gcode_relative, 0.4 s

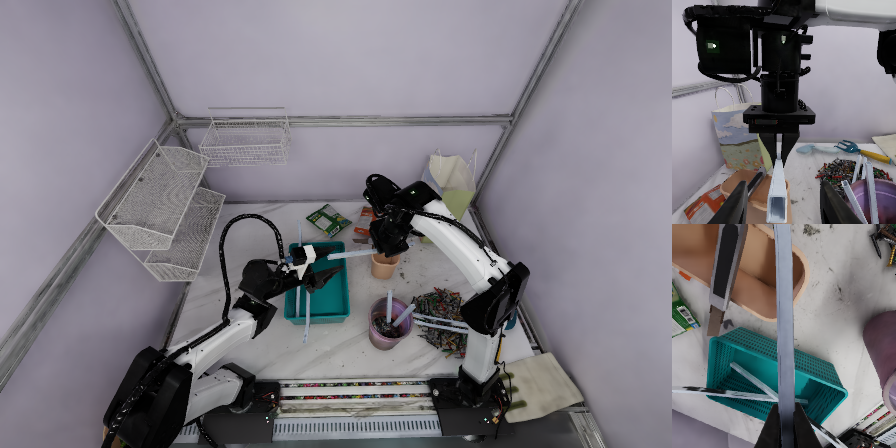R 317 -80 237, 17 12 -98, -91 -36 -20, 9. L 246 51 305, 33 -93 16, -92 -35 -19, 45. Camera -127 53 877, 65 -1 -76, -2 -100 0

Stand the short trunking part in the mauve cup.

T1 G91 G1 X0.0 Y1.2 Z0.8 A0.4 B0.0 C0.2 S7.6
T2 G91 G1 X-0.1 Y-0.3 Z0.1 A0.2 B0.0 C-0.3 S46.4
